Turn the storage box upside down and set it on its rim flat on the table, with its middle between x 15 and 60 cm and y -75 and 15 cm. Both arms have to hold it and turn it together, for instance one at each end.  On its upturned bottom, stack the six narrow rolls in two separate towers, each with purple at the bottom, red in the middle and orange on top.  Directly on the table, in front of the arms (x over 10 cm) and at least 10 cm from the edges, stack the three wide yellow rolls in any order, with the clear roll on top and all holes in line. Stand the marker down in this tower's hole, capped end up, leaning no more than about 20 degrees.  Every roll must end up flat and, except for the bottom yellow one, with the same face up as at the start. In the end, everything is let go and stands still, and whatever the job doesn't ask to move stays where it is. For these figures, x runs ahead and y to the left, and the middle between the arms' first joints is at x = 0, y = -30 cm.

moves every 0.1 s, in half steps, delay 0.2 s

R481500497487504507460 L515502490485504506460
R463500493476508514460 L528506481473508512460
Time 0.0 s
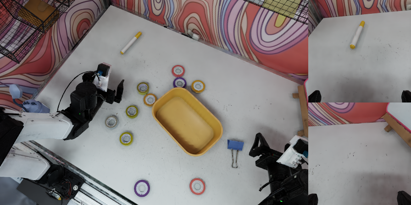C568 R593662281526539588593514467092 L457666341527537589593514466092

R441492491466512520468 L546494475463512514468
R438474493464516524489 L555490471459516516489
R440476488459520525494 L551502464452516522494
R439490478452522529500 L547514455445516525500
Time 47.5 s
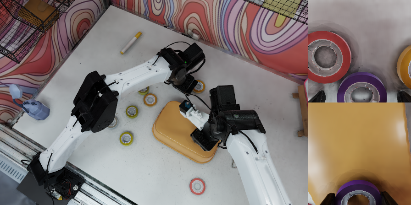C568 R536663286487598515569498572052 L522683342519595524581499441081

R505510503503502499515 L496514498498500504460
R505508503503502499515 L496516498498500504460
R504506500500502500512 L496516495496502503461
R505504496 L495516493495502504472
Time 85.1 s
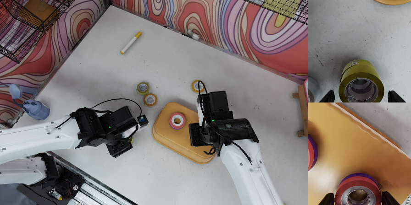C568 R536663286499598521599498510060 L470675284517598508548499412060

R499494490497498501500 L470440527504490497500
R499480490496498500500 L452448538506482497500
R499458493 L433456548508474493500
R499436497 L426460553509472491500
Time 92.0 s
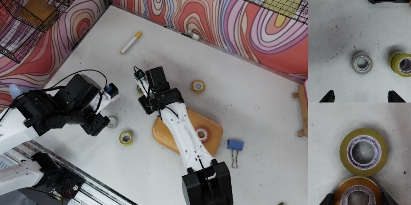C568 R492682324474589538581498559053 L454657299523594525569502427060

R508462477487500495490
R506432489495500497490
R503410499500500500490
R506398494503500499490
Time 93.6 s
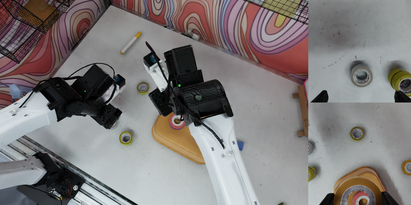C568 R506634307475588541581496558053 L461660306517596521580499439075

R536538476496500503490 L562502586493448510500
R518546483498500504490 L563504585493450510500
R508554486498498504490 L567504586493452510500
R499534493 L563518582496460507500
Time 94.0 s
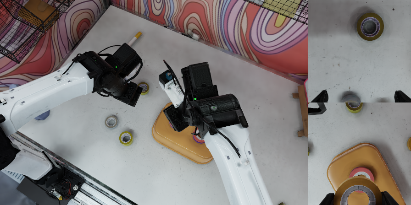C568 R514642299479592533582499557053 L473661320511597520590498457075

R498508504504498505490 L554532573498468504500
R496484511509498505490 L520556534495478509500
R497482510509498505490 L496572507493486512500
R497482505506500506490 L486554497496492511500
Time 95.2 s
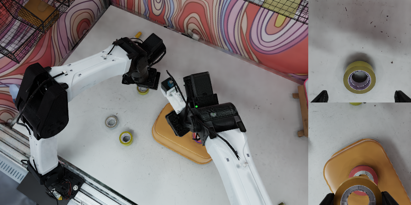C568 R515648297477592532581500558053 L486672336504598517598500481075

hold
hold
hold
hold
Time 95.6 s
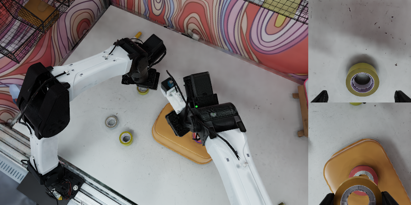C568 R515648297477592532581500558053 L486673336502598518598502482075

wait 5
R501516510506500501490 L507512504505500496500
R502532522511500501490 L511528508507500490500
R503550520510500503490 L507540504507500492500
R504556514506500501490 L503546499506500494500
R502548508506498501490 L504536502506500494500
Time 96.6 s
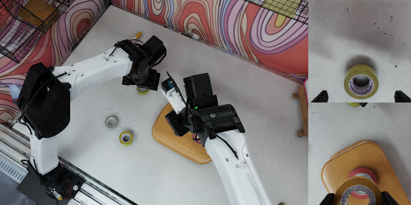C568 R515650297477591533582500558053 L486674336502598518598501481075

R501542507 L504530502506500494500
R499532506 L504522502505500496500
R500522504 L502518501
R500518504 L502514501
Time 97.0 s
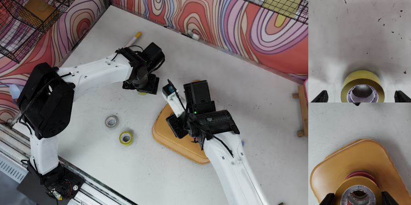C568 R516658298477591534582499557053 L486681335503598519598500481075

R500518500 L498514499
R499516497 L496514498
R499514497 L497514496
R499512497500498500514 L497514496500500500460
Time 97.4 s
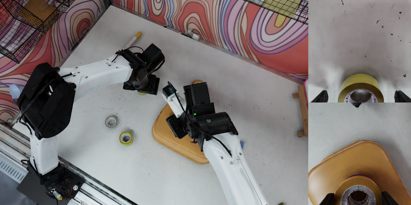C568 R516660298477590536582498557053 L486682336505598521598499481075

R499512497500498500514 L496512498500500500460
R501514494497498501511 L496512498500500500461
R501514489496498500500 L495514497500500500472
R502506483494498499500 L494512494499500502492
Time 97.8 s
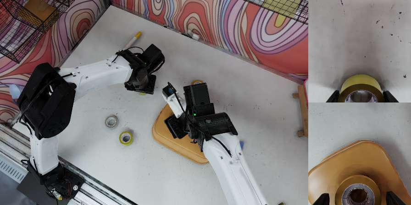C568 R516660299476590536582498557066 L486682336505598521598499481047

R503498479489498499500 L490512493496500503492
R502468488496498500500 L488502489496500503492
R499434502502498501500 L487490486495500504490
R499440506 L487470486495500504490
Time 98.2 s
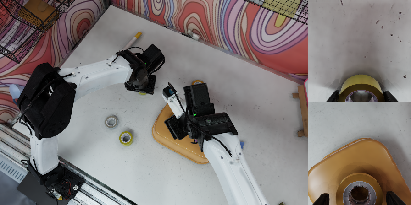C568 R516660297477591534582499557066 L486682336505598521598499481047

R500464500 L488448489
R502494488 L488426480
R502508488494498499500 L494406478504500497490
R500508491 L482402440504504497490
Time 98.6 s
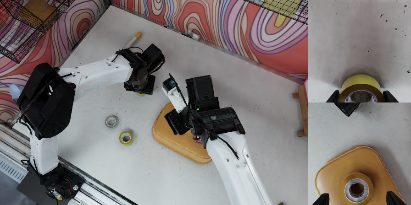C568 R516651300476589538582498557066 L485681334502598518598501481047

R501506494 L473404408504508497490
R500506496 L458418377499510502490
R500504496 L448436365495510504490
R501504498 L446446368496510507490
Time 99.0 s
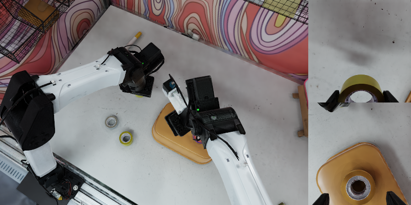C568 R516651299476590536582499558066 L484669325504598519598501478047

R501504498 L445448370496508507490
L453448377498510504490
L460448385500510500490
R501504498 L470470409502508496490
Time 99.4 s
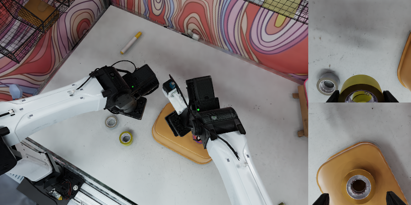C568 R516652298476590536581499558066 L478660304503599517595502470047

L479492429503506495490
L474532456501502503490
L471558473499500506490
L481544489
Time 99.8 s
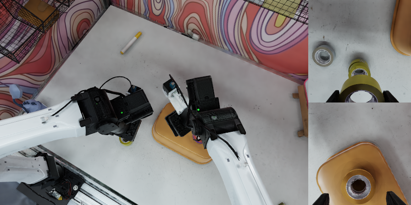C568 R516652298476590536581499558066 L474657288505599516593501463047

L494518499
L504498505504498493490
L504496505503498495490
L499496502
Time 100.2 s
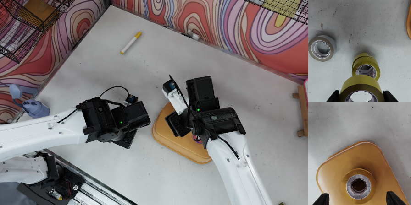C568 R516652298476590535581499558066 L471663285501599515593504463047

L497496501
L496496503
L497496501
L497496501
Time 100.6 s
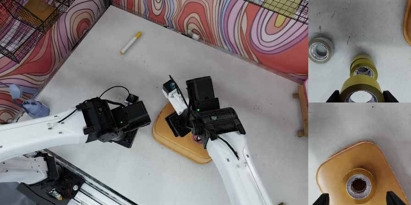C568 R516652298476590535581499558066 L472663286502599515593503463047

hold
hold
hold
hold
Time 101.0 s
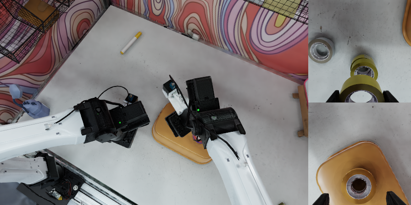C568 R516652298476590535581499558066 L472663286503599516593503463047

L507516499503500495490
L513526500505500491490
L515528501506500489490
L518524501506500489490
L518518501505500491490
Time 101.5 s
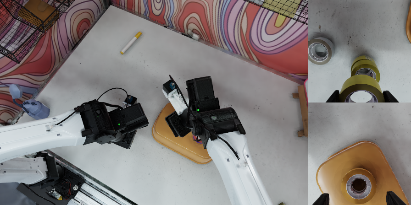C568 R516652298476590535581499558066 L471666285504599516593503464047

L514516499504500493490
L510514499503500495490
L506516497
L504516497
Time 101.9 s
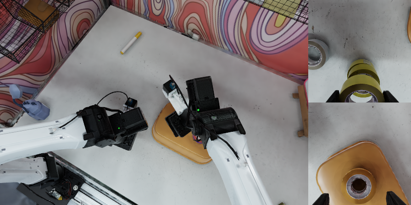C568 R516652298476590535581499558066 L472669285506598518593501464047

L503516495
L504510497
L505504498
L507498499
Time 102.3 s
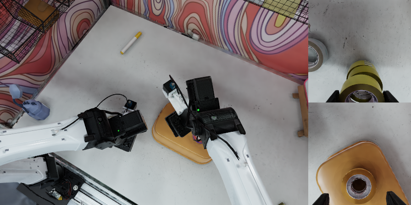C568 R516652298476590535581499558066 L471672285506598518593501464047

L507498499
L505498498
L505498498
L504498497
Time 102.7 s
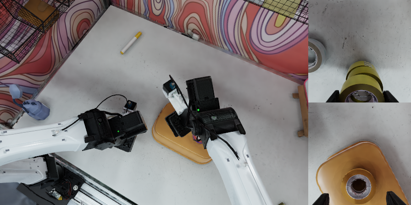C568 R516652298476590535581499558066 L471673285507598519594500465047

L503498499
hold
hold
hold
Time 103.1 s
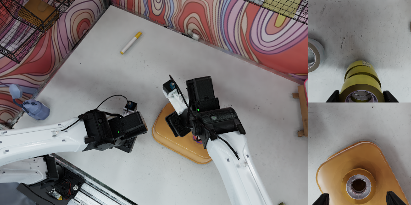C568 R516652298476590535581499558066 L472672284508598519593500464047

L502502501
L502504501
L502504501500502500514
L500506500499502502514
L494506499498502504510
L489508496497500505500
L485496494498500508500
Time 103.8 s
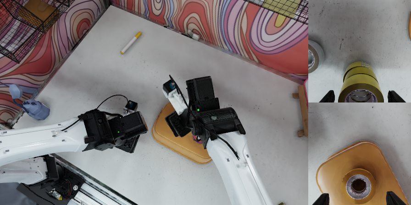C568 R516652298476590535581499558066 L472672284508598519593499464060

L483486493497500510500
L487464495496504507500
L495444497498506504500
L499434506498514499515
L493438510497524501515
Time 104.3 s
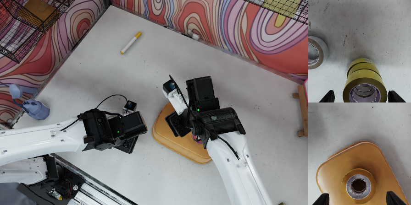C568 R516652298476590535581499558066 L471670284506598519593501464060

L473462524493538505509
L459482534491548509500
L445498550489552508500
L446506557491554504500
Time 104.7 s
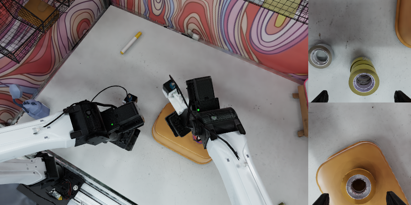C568 R516652298476590535581499558066 L470661288510598519589500455075

L453522557492548502500
L461538551495540502500
L474564522492532502500
L481584501486522504500
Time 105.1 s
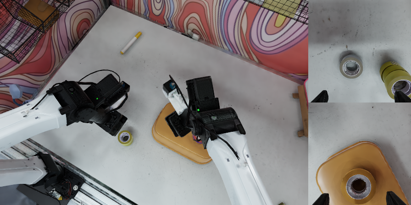C568 R516652298476590535581499558066 L460662299509598516581502441075

L492570489487516502500
L503540495491510500500
L510514503497506494500
L510508503497504494500
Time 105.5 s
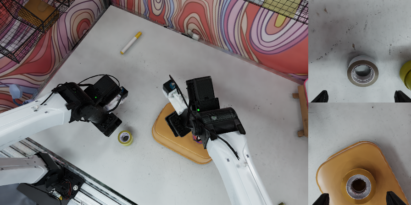C568 R516652298476590535581499558066 L455671300506599511575503434075

L507508499495502497500
L504510497495502497500
L502510496494502499500
L501506498
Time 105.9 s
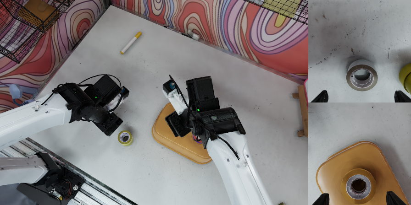C568 R516652298476590535581499558066 L457672300508599512574502433075

L499504497
hold
hold
hold
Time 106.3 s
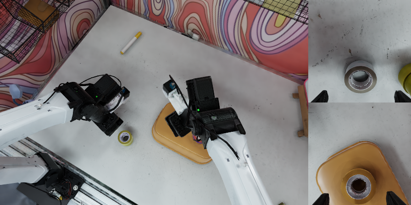C568 R516652298476590535581499558066 L457673300509599510573500432075

hold
R508502518503510499515 L505514507506500494500
R519504536504518500515 L511528513513500489500
R537512566504530500509 L509540512513500489500
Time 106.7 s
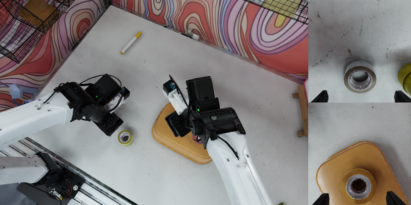C568 R516652298476590535581499558069 L457673300509599510573500432075

R553518590506540501500 L510536510513500489500
R562530611504546500500 L511524513513500489500
R567542611503548499500 L509520512512500491500
R565546611503550499500 L509512512509500491500
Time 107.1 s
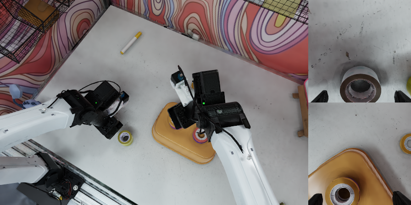C568 R521651306479589541588499547081 L456680299511599512573500432075

R565544606503550499500 L509506512508500493500
R566538613506548501500 L509502509507500495500
R565534619509546500500 L506502506505500496500
R555546605509540500500 L503502504
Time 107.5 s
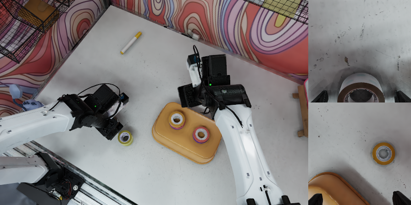C568 R531655324488587548596498526081 L456683300514598514573500432075

R543564585506532501500 L504502505
R527594535496522500500 L504500505504500497460
R515612506488514498500 L504500505504500497460
R509590496488508498500 L504502502504500497461
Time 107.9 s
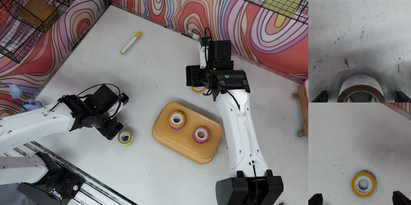C568 R538658340495582557600499509081 L457683300514598515573500432066

R507552504495506497500 L504502502503500499473
R507526513502506496500 L499502497500500500493
R505526512 L496502495499500502493
R505528507 L493492492496500503493
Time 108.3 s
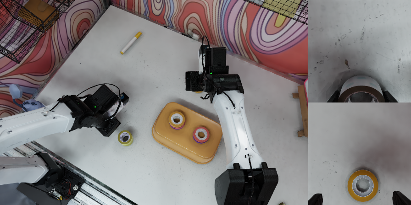C568 R539668339497585552600500507081 L457683300515598516573500432046

R506528506 L491482488495500504490
R503530504 L487462486494498506490
R502528501 L485442485494496506490
R500522500 L497414485497492505490
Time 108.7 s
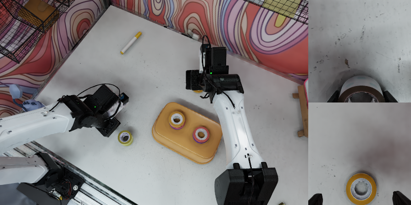C568 R540668340498584554600499505081 L456683300514598515573500432046

R500506500 L507398483498488504490
R497496501 L525388463497488505490
R497492501 L540386444498492508490
R499492502 L552390437499494506490
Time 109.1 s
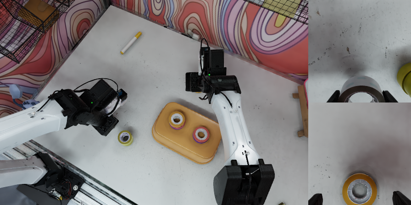C568 R540672340500585552600498504081 L457672298514598514575499434046

R500492500 L554394443503494504490
R500492500 L544430460504492502490
R498494499 L536464472504492502490
R498494499 L506516481500492509490
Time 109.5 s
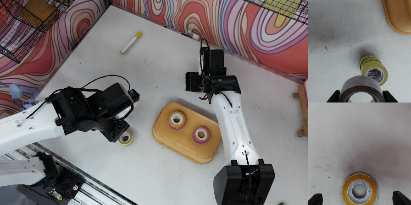C568 R540672340500585552600498504081 L470655290517597514572497431046

R500494500 L490544485498494512490
R500494500 L485538494500494509490
R500494500 L490522497501496507490
R498494499
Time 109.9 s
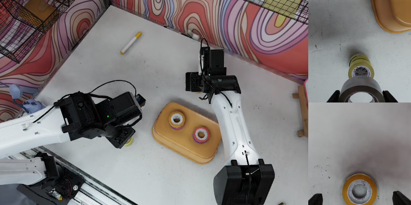C568 R540672340500585552600498504081 L472657286514598513573498432046

R500494500 L504494505
R500494500 L503494504
R500494500 L501494503
R498494499 L501494503
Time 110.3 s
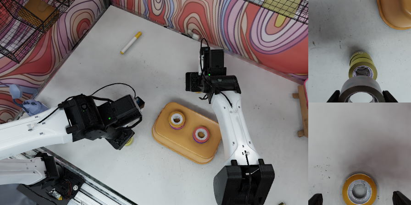C568 R540672340500585552600498504081 L471659285513598512574499433046

R498494499 L501494503
R500494500 L501494503
R500494500 L501494503
R500494500
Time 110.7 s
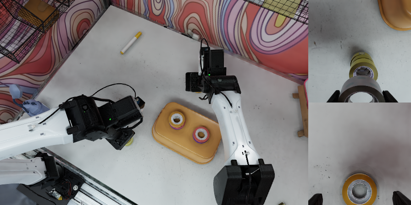C568 R540672340500585552600498504081 L471659286512598513574500433046

R500494500
R500494500
R499492502
R499492502
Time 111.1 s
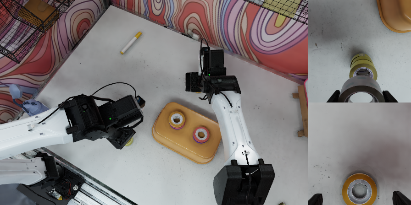C568 R540672340500585552600498504081 L472658286513598514575500433046

R501492503
R501492503
R501492503 L507516499503500495490
R499492502 L512528500504500493490
R499492502 L512532500504500493490
R499492502 L508532498504498493490
R501492503 L505528498504498493490
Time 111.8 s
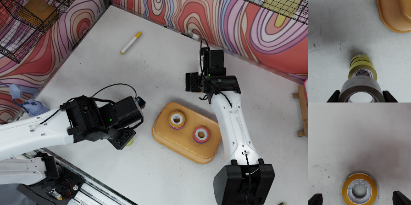C568 R540672340500586552600498504081 L472660286513598514574500433046

R501492503 L502528496
R499494502 L501524498
L501520498
L499520497
